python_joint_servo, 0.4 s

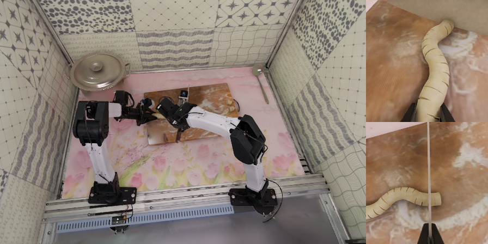R joints 54 114 92 -47 37 56, 346 6 115, 64 -12 -76, -16 -99 2, 3. L joints -1 116 60 -11 57 62, 388 155 34, 21 -85 -48, -97 -25 1, 25. Camera -185 20 944, 51 -1 -86, 1 -100 2
right.servo_j([0.944, 1.997, 1.609, -0.815, 0.640, 0.976])
right.gripper.move(0.003)
left.servo_j([-0.018, 2.019, 1.054, -0.187, 0.993, 1.077])
left.gripper.move(0.025)

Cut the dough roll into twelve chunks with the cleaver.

right.servo_j([0.943, 2.005, 1.590, -0.803, 0.629, 0.979])
right.gripper.move(0.000)
